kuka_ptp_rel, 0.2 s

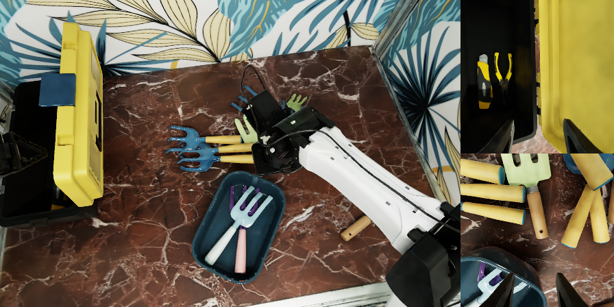R joints 26 113 96 -64 6 24, 382 -139 107, 18 -3 -98, 2 -100 3, 45. L joints 16 110 118 -81 29 7, 416 340 242, 36 -39 -84, -1 -91 42, 51. Camera 145 1 757, 39 -6 -92, -16 -99 0

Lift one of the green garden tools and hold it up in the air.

R: PTP_REL {A1 -2.03, A2 1.12, A3 1.20, A4 0.31, A5 -1.17, A6 -4.09}
R: GRIP(46.1)
L: PTP_REL {A1 0.13, A2 0.03, A3 0.09, A4 -0.12, A5 0.06, A6 0.09}
L: GRIP(50.9)
